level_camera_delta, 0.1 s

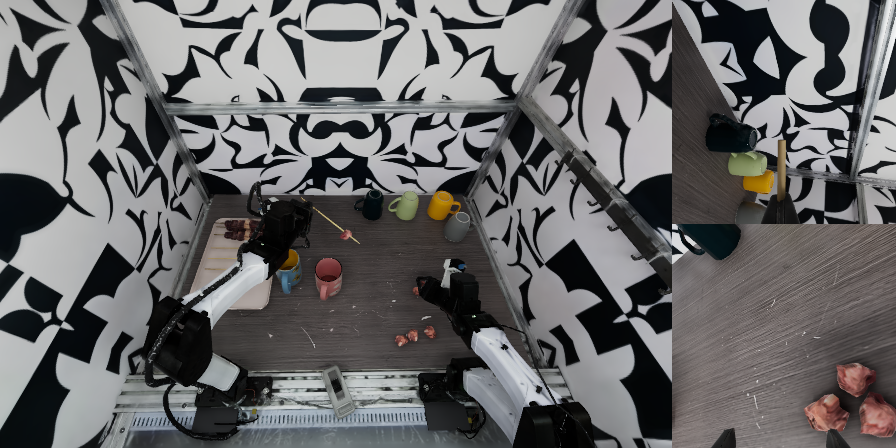R 292 814 408, -23 61 75, 86 49 -14, 52. L -73 631 570, 32 26 91, 18 -96 21, 3. Camera 909, 1 78 62, 100 -1 0

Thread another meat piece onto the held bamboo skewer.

R517520499483496482499 L497500502500499500497
